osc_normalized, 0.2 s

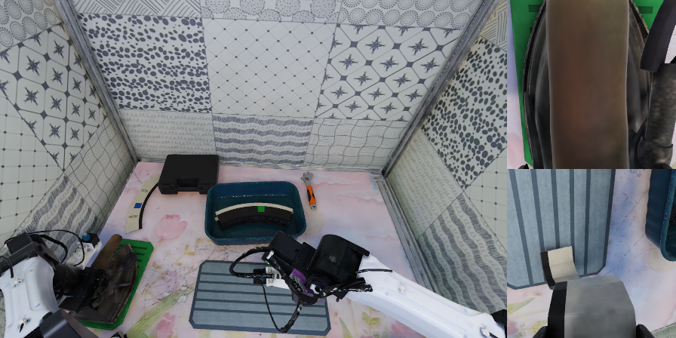R 179 -109 208, 36 -5 -93, 93 6 36, 55. L 167 453 109, 23 -3 -97, -6 -100 1, 74. Camera -55 14 820, 69 1 -72, 4 -100 2

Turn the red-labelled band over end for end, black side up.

[0.012, 0.143, -0.120, -0.085, 0.043, 0.010, 0.06, 0.000, 0.000, 0.000, 0.000, 0.000, 0.000, -0.59]
